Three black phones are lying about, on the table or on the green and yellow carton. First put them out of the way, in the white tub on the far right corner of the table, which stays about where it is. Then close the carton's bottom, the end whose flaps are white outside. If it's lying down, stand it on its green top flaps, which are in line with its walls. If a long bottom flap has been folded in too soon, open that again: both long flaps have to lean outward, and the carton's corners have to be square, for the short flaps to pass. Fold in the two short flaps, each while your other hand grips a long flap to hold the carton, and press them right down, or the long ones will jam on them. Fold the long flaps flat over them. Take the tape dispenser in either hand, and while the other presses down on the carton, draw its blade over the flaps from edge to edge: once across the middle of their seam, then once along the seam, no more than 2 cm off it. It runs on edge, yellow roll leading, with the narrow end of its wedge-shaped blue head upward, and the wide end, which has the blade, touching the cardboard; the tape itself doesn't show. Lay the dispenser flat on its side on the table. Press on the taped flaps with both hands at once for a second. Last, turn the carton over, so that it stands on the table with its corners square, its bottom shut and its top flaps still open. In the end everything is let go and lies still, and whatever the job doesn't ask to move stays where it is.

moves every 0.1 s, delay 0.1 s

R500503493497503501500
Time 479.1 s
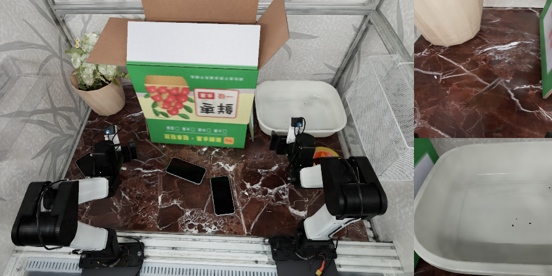C556 R570700390496532595600503503093 L415698383481543589598509516094

R501506486495505502500
R495509468491508502500
R490508455489511502500
R479510445487512500500
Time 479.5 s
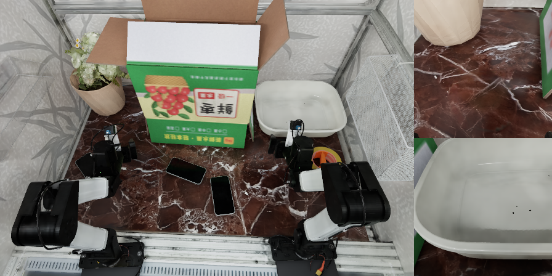C556 R567702385498537593600504500093 L415698383481543589598509516094

R474514442485512497500
R467522442482509494500
R466526442481507491500
R466525443480504491500
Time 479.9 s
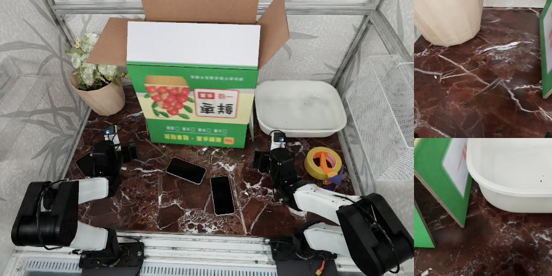C556 R550702369497547588600504502093 L415698383481543589598509516094

R464517446481502493500
R464509447482501496500
R464509445481501495500
R465511445481501494500
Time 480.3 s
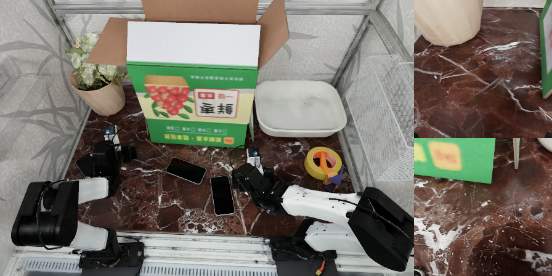C556 R531707351490564577599501511093 L415698383481543589598509516094

R465511447482501493500
R471510457485502494500
R475510464488502495500
R485507477492502496500
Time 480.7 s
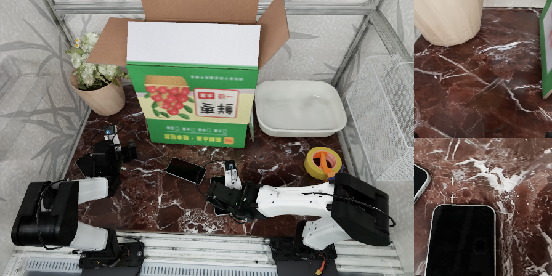C556 R514710336488576564598500518093 L415698383481543589598509516094

R491504485495502497500
R499500493498502498500
R502499497
R503498499
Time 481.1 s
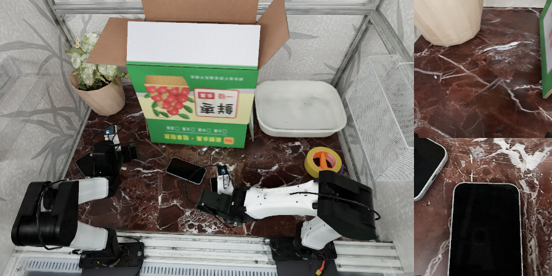C556 R510712331489580559599501517093 L415698383481543589598509516094

R503498499
R503498499
R503498499
R502498500
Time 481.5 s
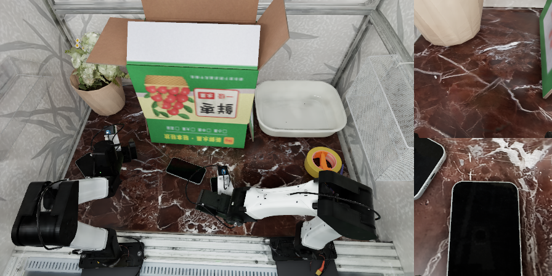C556 R510712331490580559599500517093 L415698383481543589598509516094

R501498501
R501499501
hold
hold
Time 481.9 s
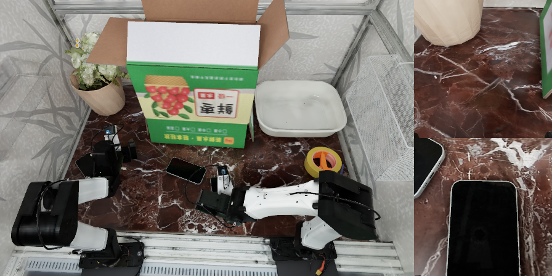C556 R510711331491580559599499516093 L415698383481543589598509516094

hold
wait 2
R497501503501500501500
R494503504501500502500
R492510507501500503500
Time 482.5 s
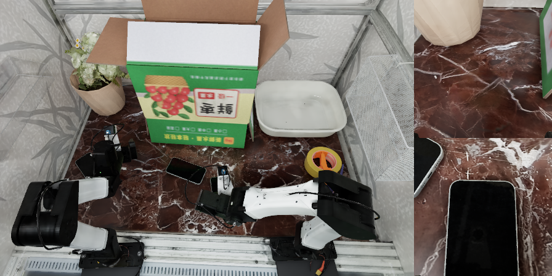C556 R510712331491580559599499516093 L415698383481543589598509516094

R490516511501500504500
R493522513501500503500
R498526513
R502522510500499500500
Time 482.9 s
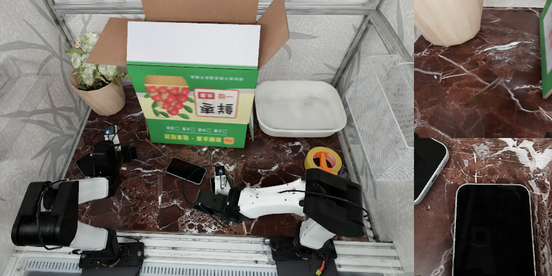C556 R508716333490580560599500516093 L415698383481543589598509516094

R502517506500499499500
R501509503
R503507502
R504505501
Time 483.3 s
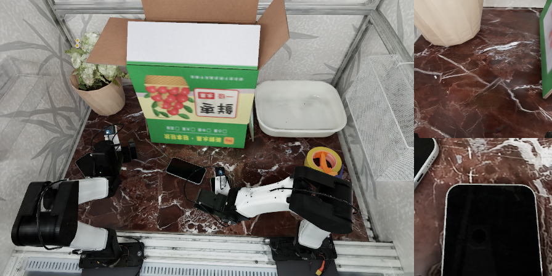C556 R508721335491579560599499516093 L415698383481543589598509516094

R505505501
R505504501499500499463
R505504501499500499463
R505504501499500499480
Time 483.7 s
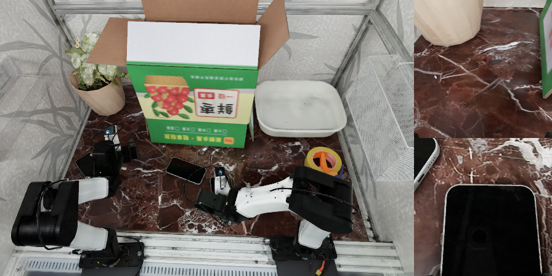C556 R508721335491579560599499516074 L415698383481543589598509516094

R505504501499500499486
R504504501499499499486
R504504500499499499486
R504504498
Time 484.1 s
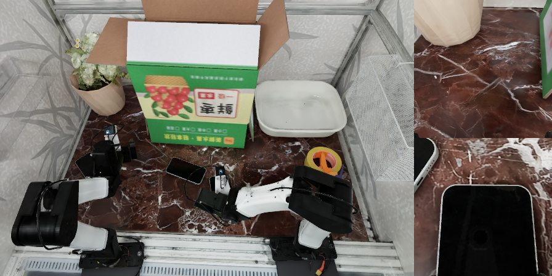C556 R508721336491579561599500515071 L415698383481543589598509516094

R505504497
R505504497
R505504497
R507502496498500496490
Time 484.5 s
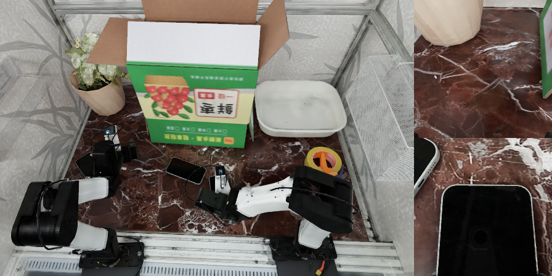C556 R508721336490579561599500516071 L415698383481543589598509516094

R509499496497499495490
R510491496497500494490
R509482497497500494490
R510470503500502495490
R508460510502504498490
R514453523507508501490
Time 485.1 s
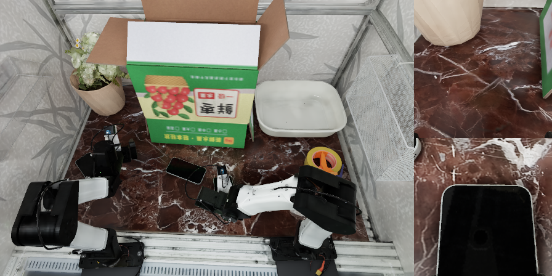C556 R512719335497581558599493515071 L415698383481543589598509516094

R522451533511511502490
R536454542513513501490
R544456547515513501490
R549459549515511502490
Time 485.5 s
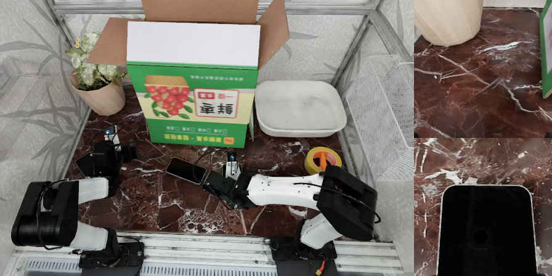C556 R520708345503578563600494503071 L415698383481543589598509516094

R551463547515509502490
R549466549515508503490
R546466552515507504490
R542468555512507504490
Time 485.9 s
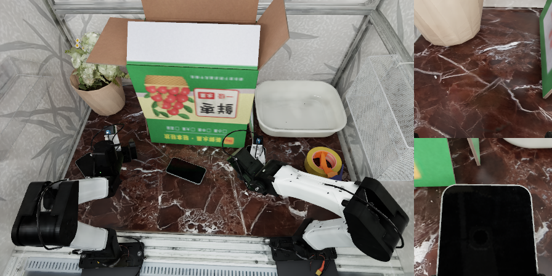C556 R541701358514572568599494486071 L415698383481543589598509516094

R537469557509506504490
R529470562505502504490
R522468569503499503490
R517467576501493503490
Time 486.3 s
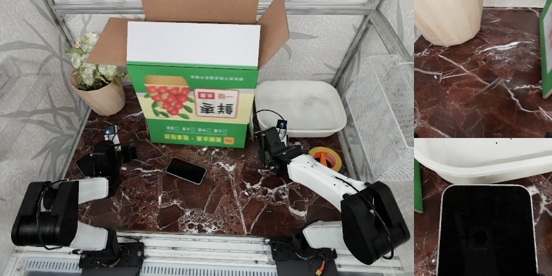C556 R560698372524572565596492473071 L415698383481543589598509516094

R515468577500489501490
R516470577498484500490
R517473575497480498490
R521479573497477496490
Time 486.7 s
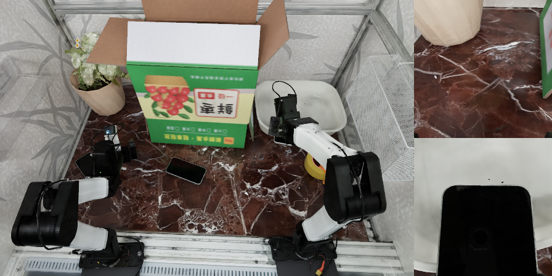C556 R571694394523576561597490477071 L415698383481543589598509516094

R525483571498476495490
R531491567500480496490
R536497564501484496490
R540507554502493498490
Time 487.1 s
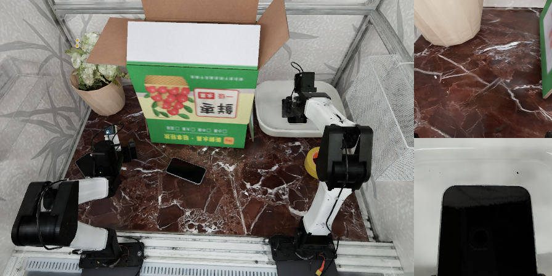C556 R585695415517579558598485492071 L415698383481543589598509516094

R542513547503500500490
R538518535504506502490
R535519530506509503490
R527515526507509503490
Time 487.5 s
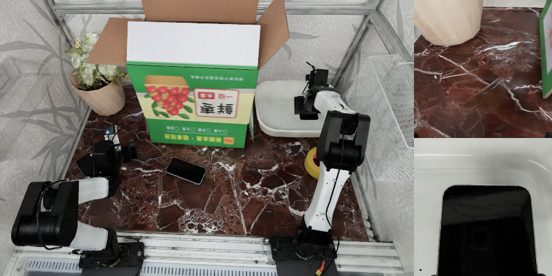C556 R601706424520583553598483490071 L415698383481543589598509516094

R521509527510508503490
R515502527512506502490
R512499527513503501490
R510499524512502500490
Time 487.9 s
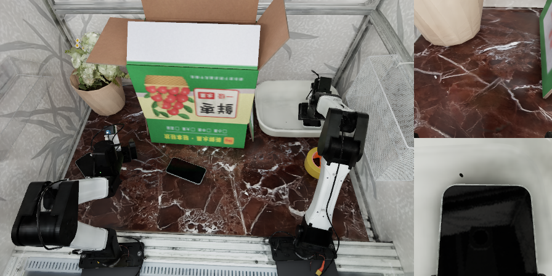C556 R608717424522585549597484484071 L415698383481543589598509516094

R508502521510501501490
R506503516508501501490
R503505512506500501490
R501504509504500501514
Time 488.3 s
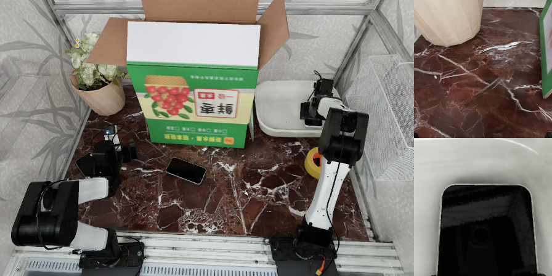C556 R610719427523582553597485481071 L415698383481543589598509516094

R500503508503500501512
R499502507503500502509
R496502507503499502500
R496502507503499502500
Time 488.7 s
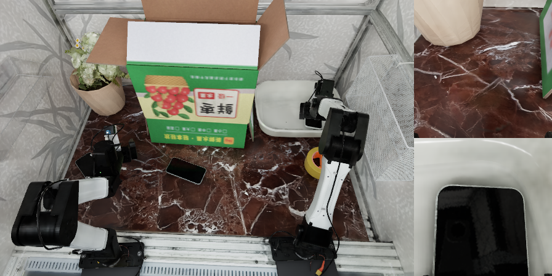C556 R612719428524581554597484481082 L415698383481543589598509516094

R496502507503499502500
R496502506
R497502504
R497502502
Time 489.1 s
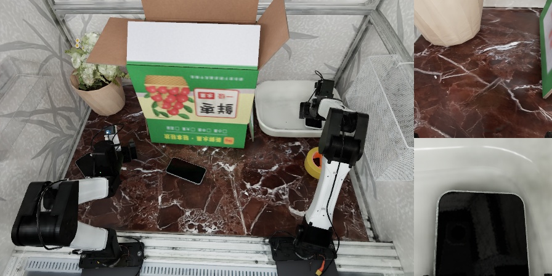C556 R612719429524580555597485481082 L415698383481543589598509516094

R498502501
R498502500
R499502499
R499502499
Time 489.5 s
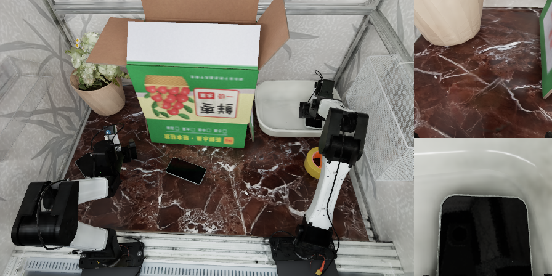C556 R611719430523579556597486481082 L415698383481543589598509516094

R499500497498500500500 L496504496498498498500
R498498496497500500500 L492508491497496496500
R497491493496501501500 L482515479494489493500
R496483490494501501500 L472519468492483490500
R489472485491502500500 L461522453491473490500
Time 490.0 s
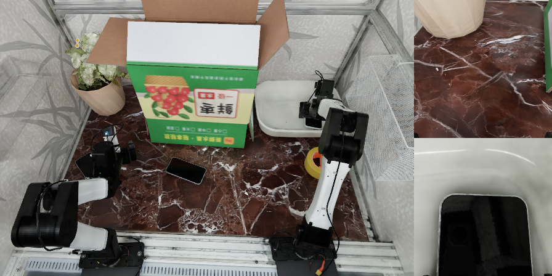C556 R611719429523580555597486480082 L413701380479546586598507520094

R482462481489501499500 L455524443490467490500
R467451478488500498500 L458524439491464492500
R458441476487500497500 L461522438492463495500
R450433475490499497500 L471519448493468497500
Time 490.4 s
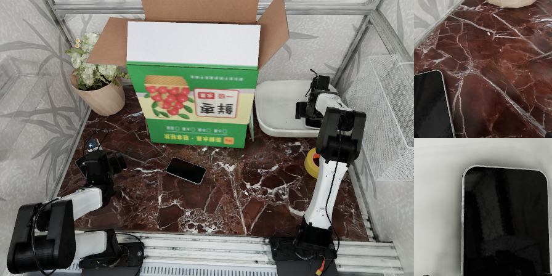C556 R604717425520588544598486483082 L400705367461555574589502546094

R446430474493498497500 L478516456495473499500
R445434470499495498500 L486512470497482499500
R445438469505493500500 L492509479498488499500
R449442464514489502504 L496505488499493499500
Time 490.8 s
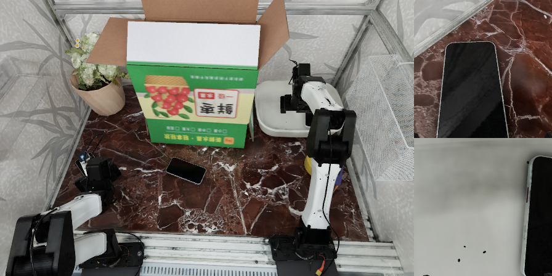C556 R584704420517591539598486490082 L393709356446558561576503565094

R451446461520486505500 L498503492500496499500
R455451456526481507500 L499502494
R456452459531478508500 L499502494
R457460455532474508500 L499502495
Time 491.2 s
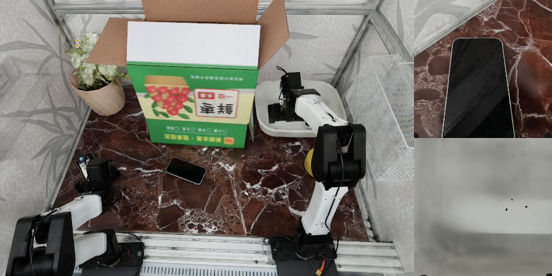C556 R568696403506587549600491503085 L393710355445559559574502567094

R456465454532472507500 L499502494
R454476453528471506500 L499502495
R452484453524471505500 L499501497
R448491457517471503505 L499501498
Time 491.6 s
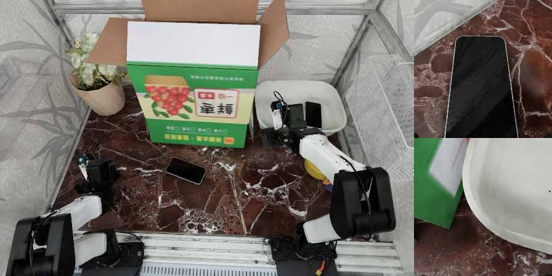C556 R556695382486575565596495527085 L393710354445559559574502568094

R446497460511472502505
R441498467504473500500
R440501470499474499500
R436502476495476497500
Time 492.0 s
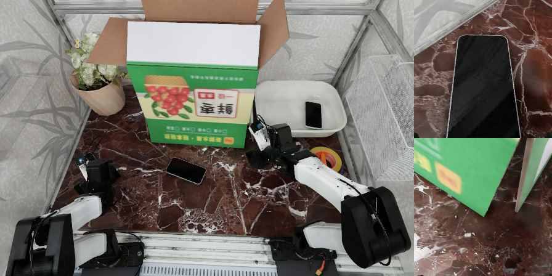C556 R538700368466572560584495553090 L392710354444559558573502568094

R435504480492477495500
R431501486493478495500
R430499487494479496500
R430501487496479498500
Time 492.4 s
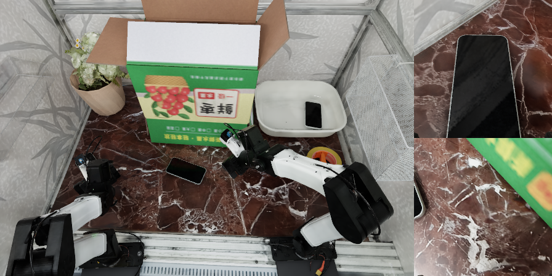C556 R516705362457580542568498574090 L392710354444559558573502568094

R430503487497479499500
R434504488500480501500
R437503489502480503500
R447500491503482504500
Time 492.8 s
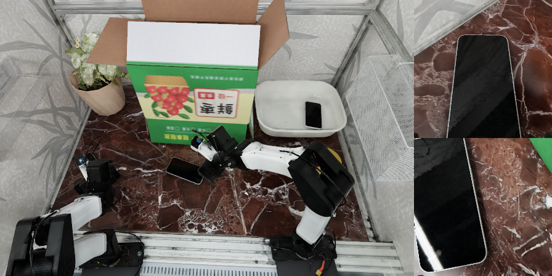C556 R495711358452583527551502586090 L392710354444559558573502568094

R455496494504485505500
R468490498505489505500
R477488500505492505500
R485486502505495504500
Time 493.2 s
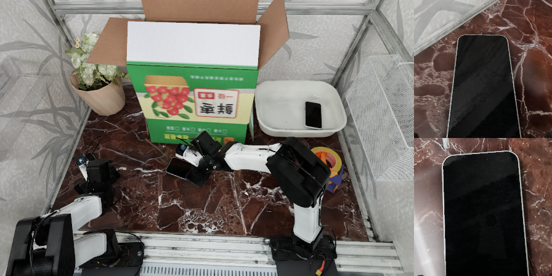C556 R484715355448583519539503592090 L392710354444559558573502568094

R489485503504496504500
R490484503504497504500
R490484503504497504500
R491484503504497504500
R491484503504497503500
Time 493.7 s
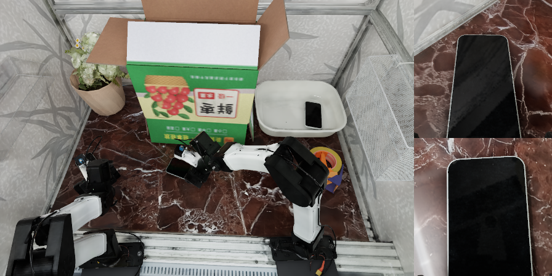C556 R483716355447583519538502593090 L392710354444559558573502568094

R492486502503498503500
R494488501503498502500
R498492500
R500494500
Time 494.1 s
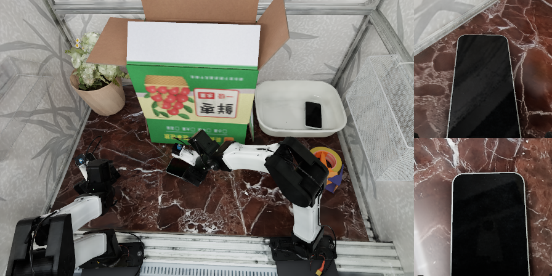C556 R481714356446581520535501593090 L392710354444559558573502568094

R500494501
R500494501
R500495501
R501496501
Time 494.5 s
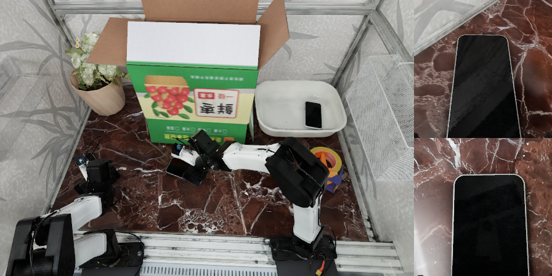C556 R481713356445581520535500594090 L392710354444559558573502568094

hold
hold
hold
hold
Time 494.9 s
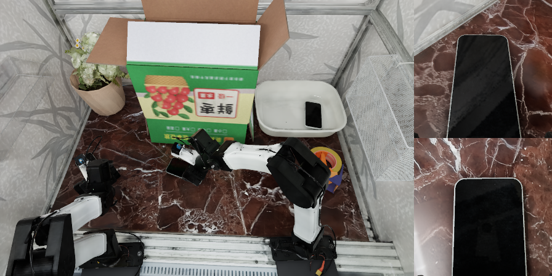C556 R480712356445581521535500594090 L392710354444559558573502568094

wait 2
R498503502 L500501505501501500500
R496504503500500501500 L500503510503502499500
R492511505 L497514513501502497500
R489520506500500501500 L495524514499502496500
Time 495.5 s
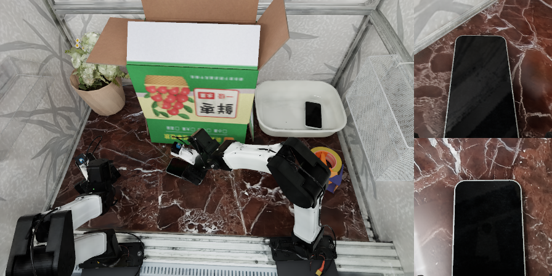C556 R480711356444580521535500594090 L392711355445559559574502568094

R487528507 L493525509497501496500
R487535507 L494519507498500498500
R490532504499499499500 L496506507
R491525503 L497501505501501500500
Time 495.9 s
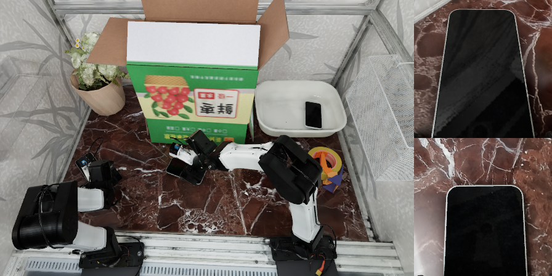C556 R478717358444580521535500594090 L391720356447564555573502568094

R493516502 L498501502
R495512500499499500500 L498501501
R496513499 L499501501
R497514498
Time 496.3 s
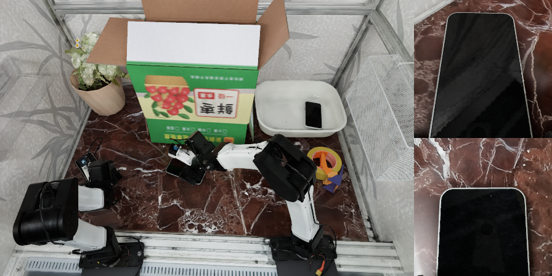C556 R476718359444580521535499594090 L391720356447564556573502568094

R499515497498499498466 L499501501499500500462
R500516497498499498466 L499501501499500500462
R500514497498499499481 L500501501499500500479
R501511496 L500501501499500500486
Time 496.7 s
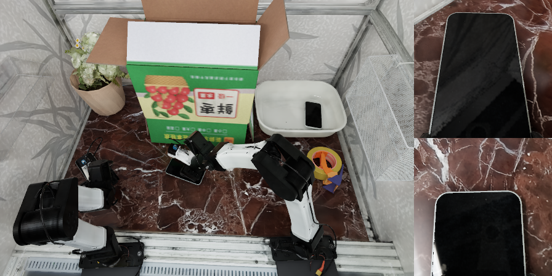C556 R475719360443579521534500594057 L391720356447564556573502568071

R503511496498500497500 L500501501499500500486
R505511496498500497500 L500501501499500500486
R506511496498500496500
R507511495498500496500
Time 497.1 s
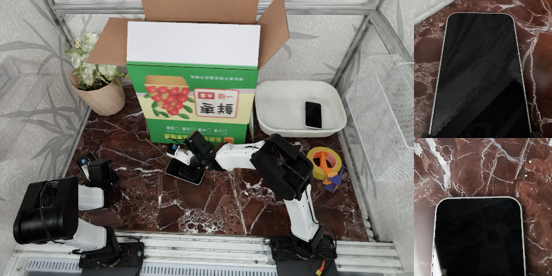C556 R474719360441578521534500594056 L390720357447564556573502568071

R507511495498501496500
R507510496498500496500
R508509495498500495504
R509508494497500494500
R508500494497500494516
R508493495497501494514
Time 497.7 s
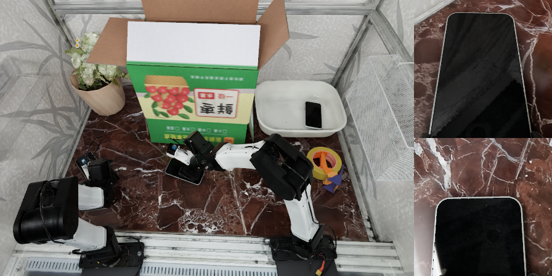C556 R474719360442579521534500594063 L390720357447564556573502568071

R507483496498501496522
R505473497500501498515
R508469496501500501513
R507463497504500504506
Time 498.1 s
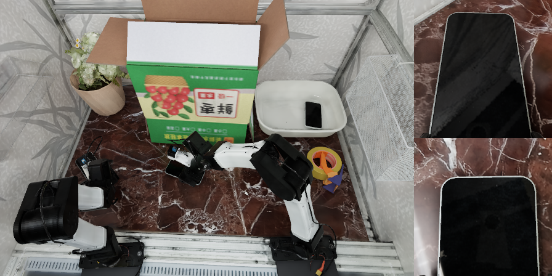C556 R477720357448584516533503594088 L390720357447564556573502568071

R506463498505500506500
R509471497505500506500
R507479499504500504500 L500501498
R503481501503500504500
